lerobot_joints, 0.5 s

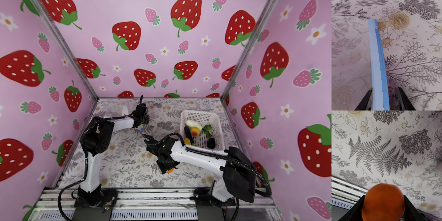R joints 60 92 65 -64 -1 29, 136 -69 92, -1 -2 -100, 51 -86 1, 55. L joints -24 128 82 -3 -11 -12, 512 107 17, 65 -9 -75, -15 -99 -1, 34. Camera -51 -55 796, 64 0 -77, -1 -100 0
{"right_j1.pos": 60.4, "right_j2.pos": 92.5, "right_j3.pos": 64.8, "right_j4.pos": -63.7, "right_j5.pos": -1.3, "right_j6.pos": 29.0, "right_grip.pos": 60, "left_j1.pos": -23.7, "left_j2.pos": 127.9, "left_j3.pos": 81.6, "left_j4.pos": -3.3, "left_j5.pos": -11.4, "left_j6.pos": -12.1, "left_grip.pos": 37}

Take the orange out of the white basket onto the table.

{"right_j1.pos": 60.5, "right_j2.pos": 97.4, "right_j3.pos": 55.4, "right_j4.pos": -48.1, "right_j5.pos": -1.2, "right_j6.pos": 30.6, "right_grip.pos": 48, "left_j1.pos": -23.7, "left_j2.pos": 127.9, "left_j3.pos": 81.6, "left_j4.pos": -3.3, "left_j5.pos": -11.4, "left_j6.pos": -12.1, "left_grip.pos": 37}
